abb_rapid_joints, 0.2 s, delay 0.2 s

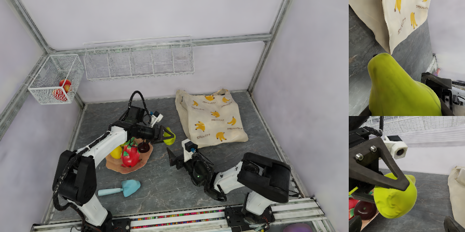R joints 59 93 21 74 32 6, 276 -23 167, 89 45 1, 45 -89 -12, 90. L joints -24 99 73 -29 51 -26, 321 16 171, 0 -86 -51, -25 -50 83, 57. Camera -121 3 873, 63 -3 -78, -9 -100 -3
T_ROB_R: MoveAbsJ [58.5,93.5,20.9,73.6,32.0,6.4], vmax, fine, tool0;
T_ROB_R: g_MoveTo 90.2;
T_ROB_L: MoveAbsJ [-24.4,99.1,72.7,-28.8,51.1,-26.5], vmax, fine, tool0;
T_ROB_L: g_MoveTo 57.5;

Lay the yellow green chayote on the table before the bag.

T_ROB_R: MoveAbsJ [59.0,94.3,21.7,77.3,32.9,5.4], vmax, fine, tool0;
T_ROB_R: g_MoveTo 88.9;
T_ROB_L: MoveAbsJ [-24.5,99.3,71.9,-23.0,54.2,-30.9], vmax, fine, tool0;
T_ROB_L: g_MoveTo 51.4;
